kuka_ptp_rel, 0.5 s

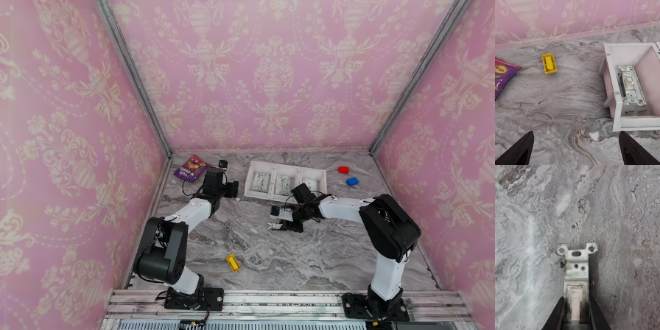R joints 35 110 61 -20 -27 -47, 279 -14 27, -1 56 -83, 100 -3 -4, 22. L joints -10 87 47 4 0 0, 418 228 140, 80 -14 -59, -18 -98 0, 80. Camera -134 88 897, 65 5 -76, 5 -100 -3

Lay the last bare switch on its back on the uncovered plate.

R: PTP_REL {A1 0.03, A2 -0.01, A3 -0.15, A4 0.12, A5 0.02, A6 0.03}
R: GRIP(0.0)
L: GRIP(80.4)
